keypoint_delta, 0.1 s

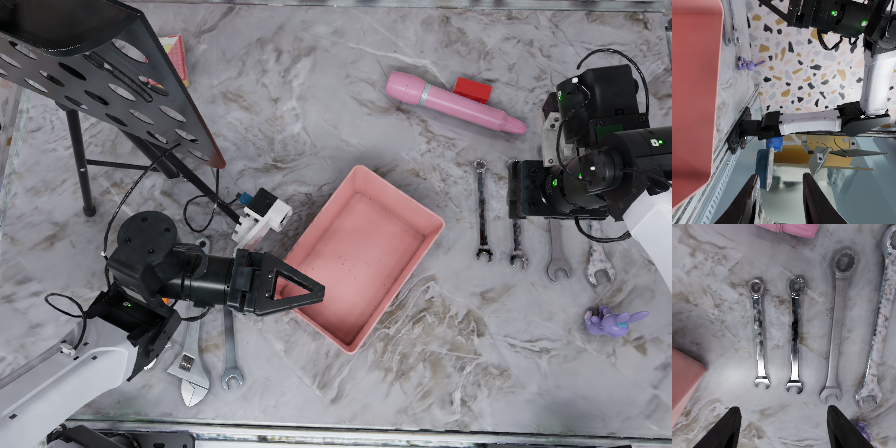R 259 626 202, 1 98 19, 100 0 -3, 60. L -33 578 70, 99 7 -12, 7 -100 0, 33. Camera 755, -1 97 26, 100 1 0

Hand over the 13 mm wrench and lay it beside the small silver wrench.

R499502501495499502504500502 L500500500500496500500504500
